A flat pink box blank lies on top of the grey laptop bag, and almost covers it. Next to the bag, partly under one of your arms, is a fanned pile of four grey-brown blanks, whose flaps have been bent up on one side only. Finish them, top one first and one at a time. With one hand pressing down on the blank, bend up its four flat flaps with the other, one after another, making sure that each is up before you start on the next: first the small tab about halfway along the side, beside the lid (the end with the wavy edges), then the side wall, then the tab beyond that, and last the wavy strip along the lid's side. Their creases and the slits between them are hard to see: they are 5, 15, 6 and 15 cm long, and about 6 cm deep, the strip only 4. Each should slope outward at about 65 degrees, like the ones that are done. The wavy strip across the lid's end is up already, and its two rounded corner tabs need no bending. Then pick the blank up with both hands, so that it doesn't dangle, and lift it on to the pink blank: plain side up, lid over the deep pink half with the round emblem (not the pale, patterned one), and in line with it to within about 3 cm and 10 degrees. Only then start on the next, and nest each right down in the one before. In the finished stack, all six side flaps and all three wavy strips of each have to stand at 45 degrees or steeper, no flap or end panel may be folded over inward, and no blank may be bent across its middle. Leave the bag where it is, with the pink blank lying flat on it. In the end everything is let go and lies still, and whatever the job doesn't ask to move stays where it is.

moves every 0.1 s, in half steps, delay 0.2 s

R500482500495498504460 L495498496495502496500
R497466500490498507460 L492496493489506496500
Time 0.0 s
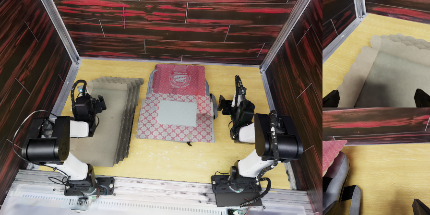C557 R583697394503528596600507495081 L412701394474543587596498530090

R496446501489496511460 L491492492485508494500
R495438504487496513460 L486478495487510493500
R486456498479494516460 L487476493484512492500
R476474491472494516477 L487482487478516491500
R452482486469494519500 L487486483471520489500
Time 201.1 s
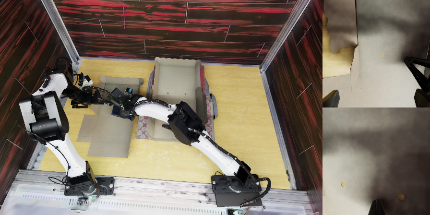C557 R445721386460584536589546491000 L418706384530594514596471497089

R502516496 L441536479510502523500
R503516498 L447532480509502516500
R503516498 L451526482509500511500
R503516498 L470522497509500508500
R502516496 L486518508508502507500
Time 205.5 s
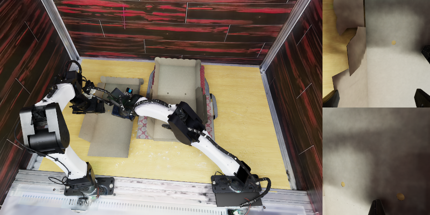C557 R445721386460584536589546492000 L420705378514597517599486496090

R504516495 L505470494504504495500
R502516496 L505470496505502496500
R502516496 L504470499505502496500
R503516498 L503472500506502498500
R504516495 L500476500506502498500
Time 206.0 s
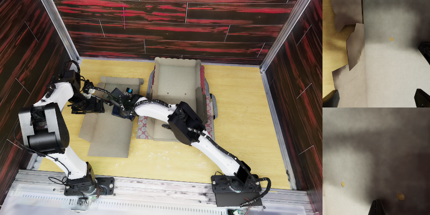C557 R445721386460584536589546492000 L420703377517597516599484495090

R502516496 L500484500
R504516495 L500494500
R504516495
R505516496
R503516498
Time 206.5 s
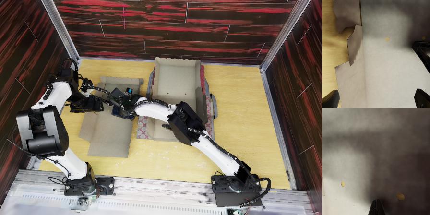C557 R445721386460584537589546492000 L420701377518597518598483494090

R502516496 L488508501500498490500
R504516495 L476512501498498481500
R504516495 L466518501498498471500
R503516498 L466526501496500468500
R503516498 L490544497495504474500
R504516495 L512554496497506482500
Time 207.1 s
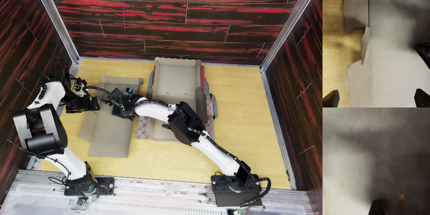C557 R445721386460584537589546492000 L414701377526594520596474498090

R504516495 L532544496497506490500
R504516495 L542536496497504492500
R504516495 L554518499496502495500
R505516496 L559506498
R502516496 L549500495
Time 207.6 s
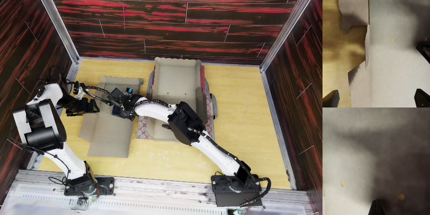C557 R445721386460584537589546492000 L417706377532593519595468495090

R505516496 L530498493
R504516495 L512502493
R504516495 L494480495
R505516496 L481454495
R504516495 L484456495
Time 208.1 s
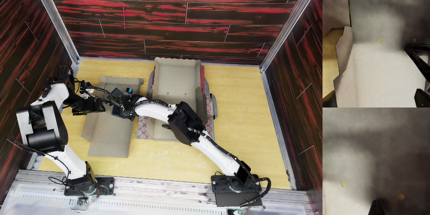C557 R445721386460584537589546492000 L422703377533593518594467496090

R504516495 L489470496
R505516496 L502494486495502496500
R504516495 L506502485493502498500
R504516495 L504502492
R504516495 L502502496
